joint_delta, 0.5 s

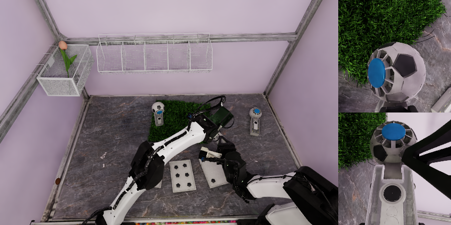R joints 37 82 15 52 34 -80, 333 -176 115, 98 3 -21, 21 -3 98, 47. L joints -55 135 128 -52 -22 -98, 391 -127 135, 58 -17 -79, 58 -59 56, 17. Camera -120 67 878, 64 -1 -77, -2 -100 -1

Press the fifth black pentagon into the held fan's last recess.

R500500500500500500455 L506505496510504505494
